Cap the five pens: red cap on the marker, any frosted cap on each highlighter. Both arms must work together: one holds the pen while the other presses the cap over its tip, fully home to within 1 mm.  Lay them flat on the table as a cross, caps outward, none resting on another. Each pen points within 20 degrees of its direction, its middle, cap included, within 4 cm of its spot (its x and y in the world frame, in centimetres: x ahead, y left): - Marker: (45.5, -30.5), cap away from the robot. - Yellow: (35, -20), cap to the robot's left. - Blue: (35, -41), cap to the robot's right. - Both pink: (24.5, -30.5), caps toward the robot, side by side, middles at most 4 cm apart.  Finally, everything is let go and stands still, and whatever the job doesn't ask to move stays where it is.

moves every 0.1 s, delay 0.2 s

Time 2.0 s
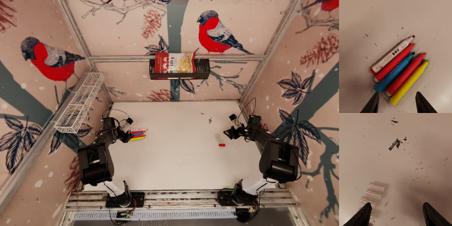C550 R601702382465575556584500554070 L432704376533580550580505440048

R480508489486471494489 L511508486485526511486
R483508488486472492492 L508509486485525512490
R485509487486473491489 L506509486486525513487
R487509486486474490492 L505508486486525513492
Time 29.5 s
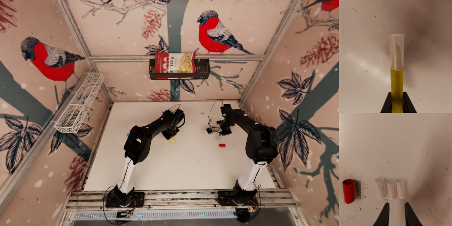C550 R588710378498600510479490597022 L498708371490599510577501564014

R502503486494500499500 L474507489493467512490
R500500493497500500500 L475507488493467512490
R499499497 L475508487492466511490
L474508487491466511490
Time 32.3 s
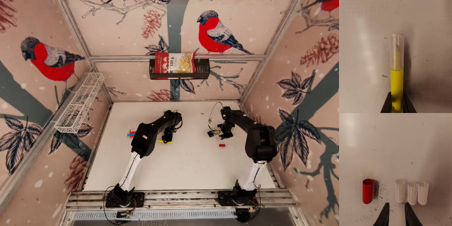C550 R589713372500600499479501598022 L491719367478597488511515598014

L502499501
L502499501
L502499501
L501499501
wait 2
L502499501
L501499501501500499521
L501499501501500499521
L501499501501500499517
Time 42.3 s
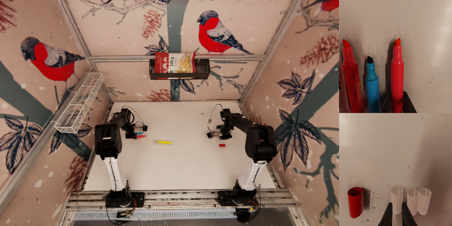C550 R589718374500600505478495597014 L438719377517598503516500401014

R502518490494500499490 L500510497
R502518490494500499490 L500510497
R502518490494500499490 L500510497
R502518490494500499490 L500510497
R502518490494500499490 L500510497
R502518490494500499490 L500510497
R502518490494500499490 L500510497
R502518490494500499490 L500510497
R502518490494500499490 L500510497
R502518490494500499490 L500510497
R502518490494500499490 L500510497
R500500500500500500490 L500500500500500500490
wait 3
R501500494497500500514
R502500489494500499509
R502500489494500499507
R501502491495500499500
R501502495
R501504497
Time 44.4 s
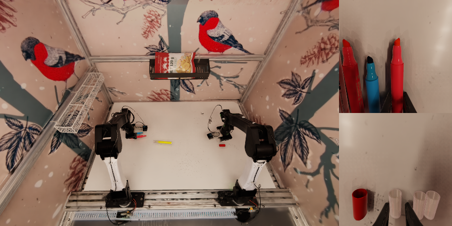C550 R590719372500600501478499598023 L438719377517598503516500401014

R501506497
R501507499
R501510499
R501510499
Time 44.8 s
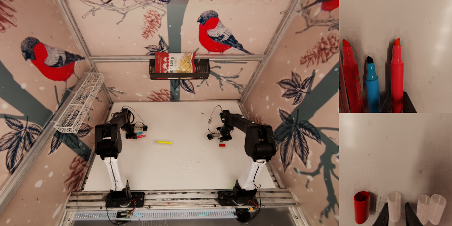C550 R590720371500600500478500598022 L438719377517598503516500401014

R501510498
R501510497
R501510497499500499478
R501510497499500499478
R501510497499500499487
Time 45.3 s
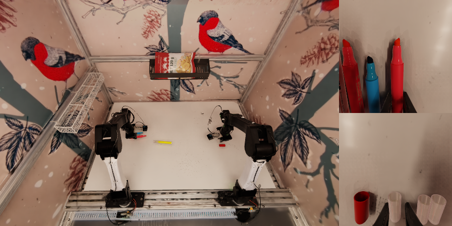C550 R590720371500600500478500598018 L438719377517598503516500401014

R501510497499500499487
R501510497499500499487
R501510497
R501510497
R501510497
R501510497
R501510497
R501510497
R501510497
R501510497
R501510497
R501510497
R501510497
R501510497
R501510497
R501496498 L500491500
R500483500 L500482501
R500471502 L506464501
R499459504 L511448501
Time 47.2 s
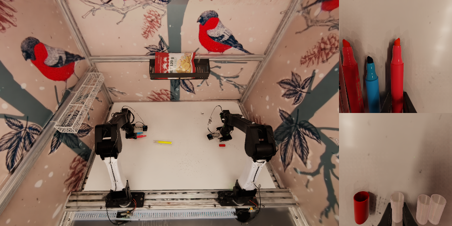C550 R590720371500600500478500598014 L438719377517598503516500401014

R494459507504499500490 L524451500501498500490
R488462505507498501490 L537460495501496500490
R484465504510498502490 L545468491500494500490
R485469504509498502490 L532474494501494500490
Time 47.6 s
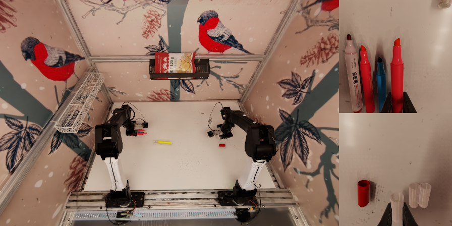C550 R590714373500600500478500598014 L442712379517598502515499401014

R480475506512497503490 L529477495501491500490
R476482507514497504490 L532477495502489501490
R472484509517497506490 L538476495503487501490
R476482512516498505490 L530477497503490501490
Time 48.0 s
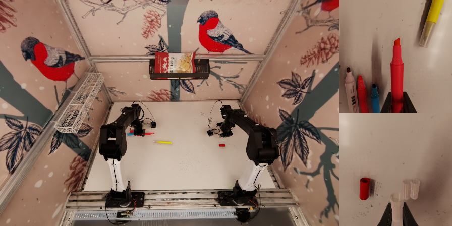C550 R587709373499600506475494597014 L455710377518598500517497401014

R476480517518499506490 L529478498504488501490
R474480519520499507490 L529479500504486501490
R470481518522498507490 L535478501504485501490
R475480516518498507490 L528478502505488501490
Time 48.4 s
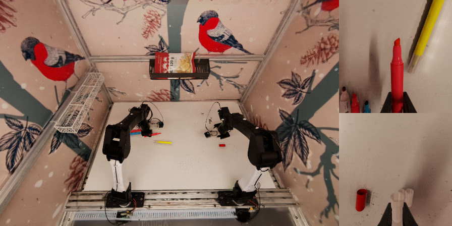C550 R581710374495599516472484595014 L467708375518598499523495403014

R475477520520499507490 L529477504506488501490
R474477522521499508490 L531476507507486501490
R469477520523498509490 L537475509507485501490
R473476519519498508490 L530477509507488501490
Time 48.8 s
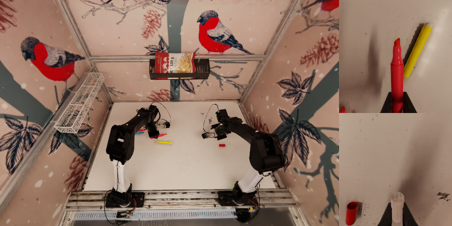C550 R576710375491596527470472591014 L478708372517599499531493405014

R472474522521498509490 L530480508506489501490
R470473524523498509490 L531485506504488502490
R468474521524497510490 L534487507503488502490
R462471524527496512490 L537488506503490502490
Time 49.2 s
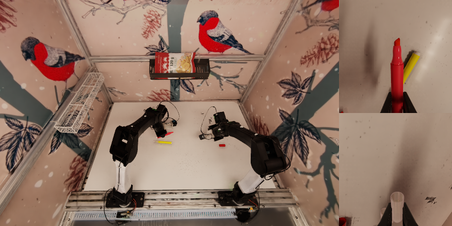C550 R570710377486592538469460586014 L490704372518598503538496408014

R458467529531496514490 L536488505502491502490
R453464532534496516490 L526488508502492502490
R451461533535495517490 L518489510502493502490
R450457535537495519490 L507490508502494503490
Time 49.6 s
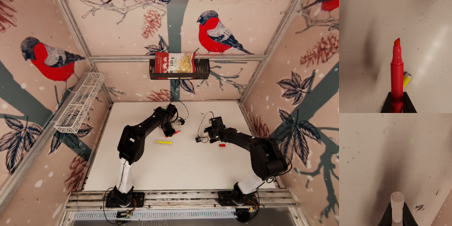C550 R561712378479584551468445577014 L503703373518598505543497410014

R450457536537495519490 L500490506502495503490
R450460533535495519490 L498490504503496503490
R453460530532496519490 L498489504503497502490
R462457526528497517490 L499489505504497502490
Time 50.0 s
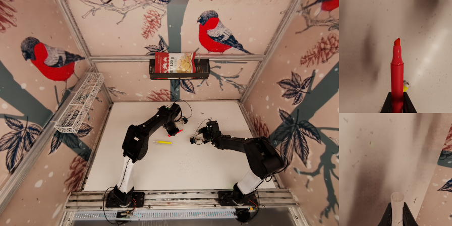C550 R550711383467566567470425559014 L506703374517599504546496411014

R467454523524498515490 L499489505504498501490
R471456518520499513490 L500490504503498501490
R472460515517500511490 L499492503
R475465513514500510490 L500493502
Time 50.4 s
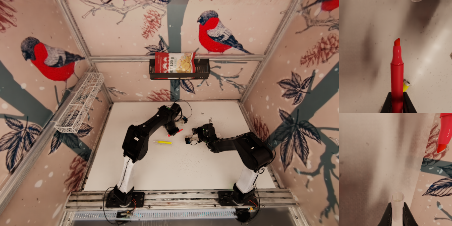C550 R541709387458551575474414545014 L506703375515599506547498412014

R479466514513501510490 L500496500
R481465513512502509490 L500498499
R481464512512502509490 L500498500
R480463511511502509490 L500498500
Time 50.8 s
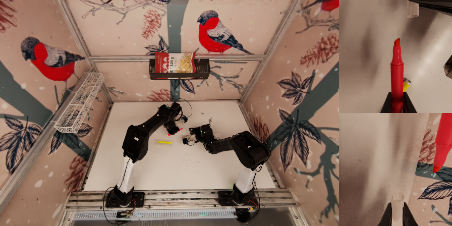C550 R536709387456547576476412541014 L506701375514599507548499412014

R481464512511502509490 L500498500
R484465513510502508490 L500498500
R486465514510502508490 L500498500
R488465514510502508490 L500498500
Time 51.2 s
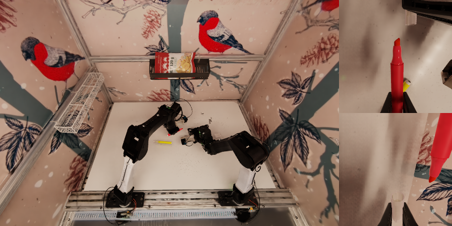C550 R533709386455546577476411540014 L506701375514599507548499412014

R488466513510502508490 L500498500
R488467512510502508490 L500498500
R489469511509501508490 L500498500
R494476508507501506490
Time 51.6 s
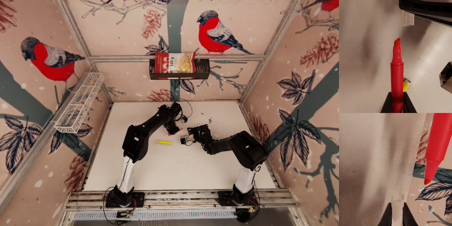C550 R532707387455544578477410538014 L506701375514599507548499412014

R498485505504501504490
R499491502503501502490
R500494501
R499495500
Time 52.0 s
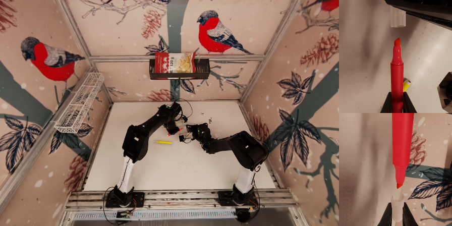C550 R530701390454537581483407533014 L506701375514599507548499412014

R500497499
R500498499
R500498499
R500498499
R500498499
hold
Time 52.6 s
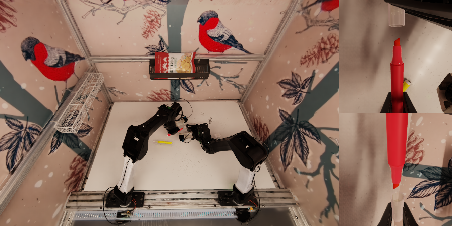C550 R530700390454536581483407532014 L506701375514599507548499412014

hold
R500502499
R500502499
R501502499
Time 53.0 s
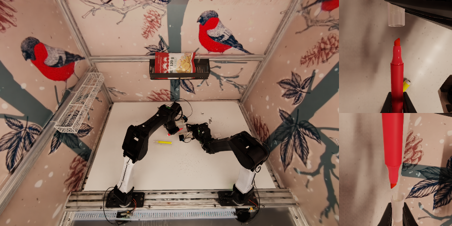C550 R530700390454535582484406531014 L506701375514599507548499412014

R501502500
R501502500
R499504499498499501490
R497505498497499502490
R495505497497499502490
R494505497498499502490
R494505497
R496505498
R498505499
R498505499
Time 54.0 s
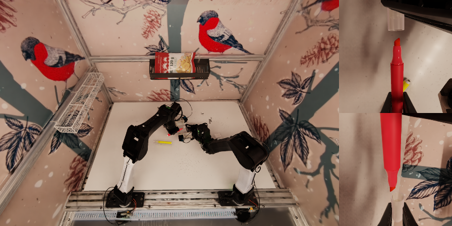C550 R529699389453535581485406532014 L506701375514599507548499412014

R498505499
R498505499
R498505499
R498505499
R499506499
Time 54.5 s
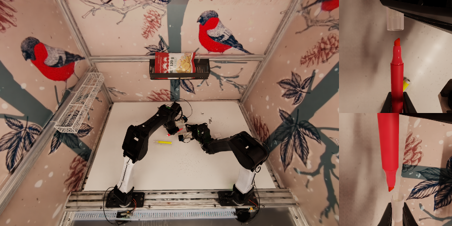C550 R529699390453535581486406532014 L506701375514599507548499412014

R499506499
R499504499
hold
hold
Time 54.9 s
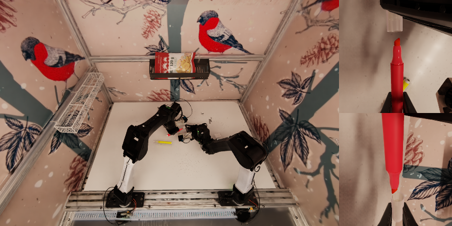C550 R528701389453536581485407533014 L506701375514599506548499412014

hold
R499500497499500501490
R497500495
R496500494
R494500493
R494499493
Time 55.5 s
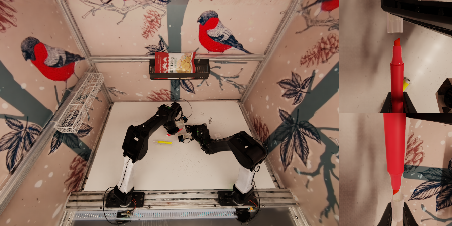C550 R528701389453536581486407533014 L506701375514599506549499413014

R496499495
R492499493
R488499491
R485499490
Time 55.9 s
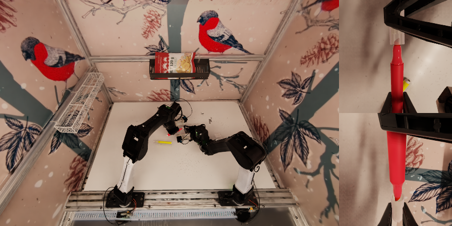C550 R526701387453536580486407533014 L506701375514599507549499413014

R487499492
R487498493
R489498494 L503500503502500499490
R489498495499497501490 L506500505503501498490
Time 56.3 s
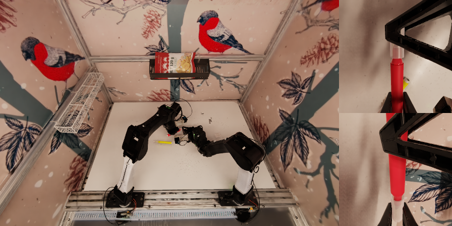C550 R522701385454536581486407533014 L505701374514599506549498413014

R487498494499495501490 L507500506503501497490
R485498493499494501490 L509500507503500497490
R485498493499494501490 L509500507503500497490
R482498491499493501490 L511500508504501496490
R479498490499492501490 L513500509504501495490
R479498490499492501490 L513500509504500495490
R480498490499492501490 L513500509504500495490
R480498490499492501490 L513500509504501495490
R480498490499492501490 L513500509504501495490
R480498490499492501490 L513500509504500495490
R480498490499492501490 L513500509504501495490
R480498490499492501490 L512500509504500495490
R482498491499492501490 L512500509504501495490
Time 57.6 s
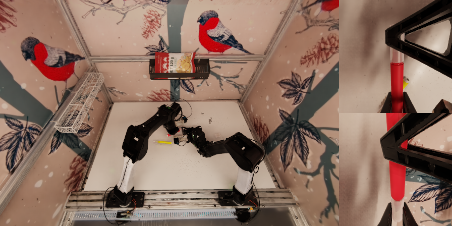C550 R522701385454536581486407533014 L505701374514599506549498413014

R484498491499492502490 L512500508504501495490
R484498491499492502490 L512500508504501495490
R484498491500492502490 L512500508503501495490
R484497491500492502490 L512500508504501495490
